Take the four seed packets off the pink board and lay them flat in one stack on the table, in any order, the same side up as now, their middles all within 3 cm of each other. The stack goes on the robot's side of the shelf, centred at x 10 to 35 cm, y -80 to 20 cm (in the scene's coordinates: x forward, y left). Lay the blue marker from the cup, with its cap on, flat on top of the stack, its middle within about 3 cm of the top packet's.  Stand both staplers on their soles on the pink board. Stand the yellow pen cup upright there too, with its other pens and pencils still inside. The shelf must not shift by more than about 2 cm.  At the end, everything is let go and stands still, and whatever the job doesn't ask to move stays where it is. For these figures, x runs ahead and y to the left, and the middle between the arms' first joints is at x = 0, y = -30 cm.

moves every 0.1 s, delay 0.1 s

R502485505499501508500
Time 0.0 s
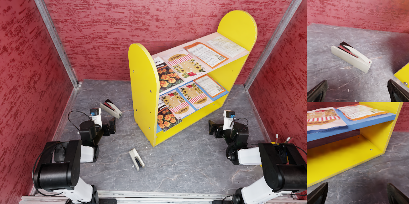C550 R586699383488533594599504511089 L439699385514532594598485490089

R505470509498502516500
R506453515497502522500
R505443518498502526500
R503449516495501528500
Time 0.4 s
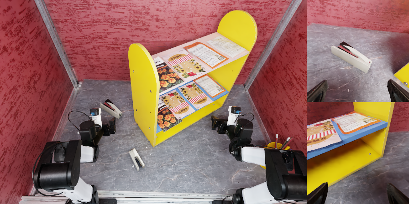C550 R589687387486530594598519508089 L439699385514532594598485490089

R502460512492500529500
R502462511491500530500
R501458510492500530500
R501452511493500530500
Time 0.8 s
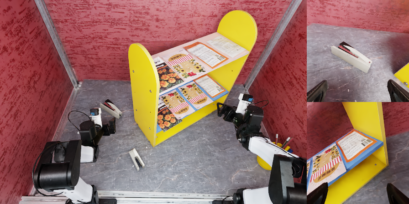C550 R591675392481531593589545504089 L439699385514532594598485490089

R501449511494500530500
R502448511495500530500
R502450511494501530500
R502453511493501530500
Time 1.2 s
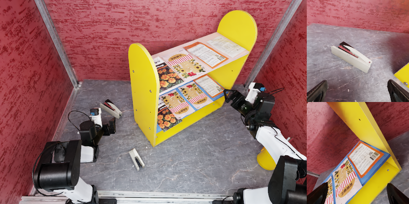C550 R593658397475526593574567501089 L439699385514532594598485490089

R502456513493500530500
R503458513492500530500
R504457513492500530500
R504455513493501530500
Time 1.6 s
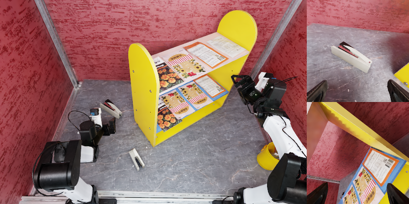C550 R595643402470523593553585496089 L439699385514532594598485490089

R504453512493501530500
R503454512493501530500
R504455513493501530500
R500461516494500527500
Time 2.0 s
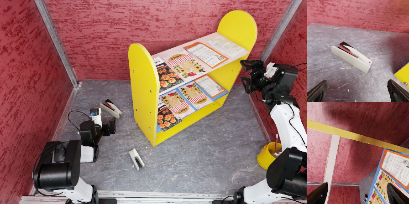C550 R597627406467517593528596492089 L439699385514532594598485490089

R497468519494500524500
R490481524495500518500
R486490526496500513500
R484496523497500508500
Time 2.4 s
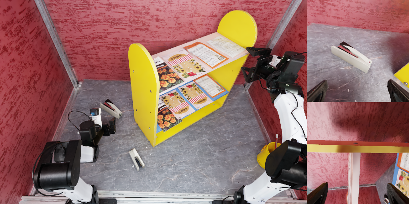C550 R597620413465514592508599488089 L439699385514532594598485490089

R484497521498500505500
R488495517
R491493515
R492494513
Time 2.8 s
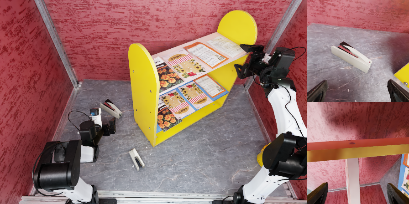C550 R593621419463515592504599485089 L439699385514532594598485490089

R493494511
R493495511
R493495510
R492494511
